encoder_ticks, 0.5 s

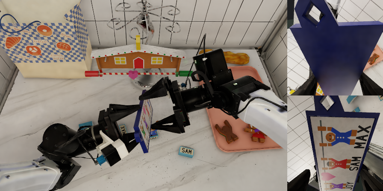R joints 24 90 70 -31 -64 75, 268 -18 244, -12 93 -34, -50 -35 -79, 86. L joints -35 87 23 79 38 45, 241 7 244, 27 -94 20, -53 -31 -79, 69. Camera 4 5 714, 56 -1 -83, -1 -100 1
2323,3068,2847,1691,1319,2900,86,1652,3036,2308,2944,2480,2554,69

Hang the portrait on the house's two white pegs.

2325,3073,2832,1710,1333,2917,88,1652,3038,2308,2944,2480,2554,29
